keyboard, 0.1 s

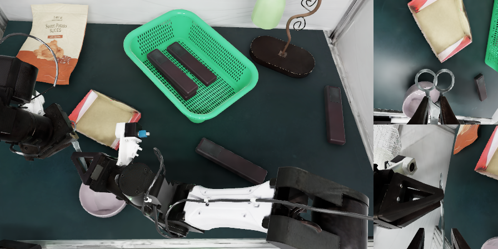R -189 563 210, -85 16 50, 30 93 21, 33. L -224 561 255, 26 93 27, 78 -37 50, 17. Camera 728, 4 88 47, 100 -5 0

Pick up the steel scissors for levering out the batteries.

R> s1 x1 L> x17
